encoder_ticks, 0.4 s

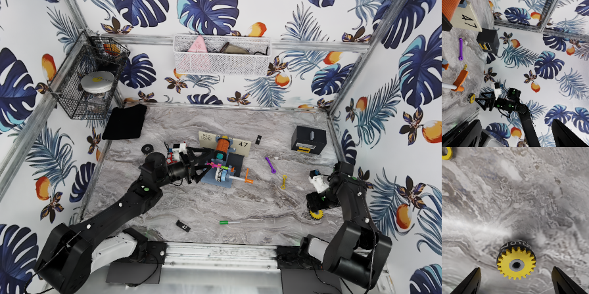R joints -22 69 42 -55 -2 -37, 190 -372 72, 13 0 -99, 25 -97 3, 73. L joints -28 61 29 27 33 -97, 263 62 257, 49 -87 -9, 19 1 98, 74. Camera -144 17 936, 56 0 -83, 3 -100 2
1799,2833,2522,1418,2020,1631,73,1727,2741,2374,2353,2421,947,74

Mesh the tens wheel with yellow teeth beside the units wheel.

1765,2858,2541,1348,2052,1630,74,1727,2741,2374,2353,2421,947,74
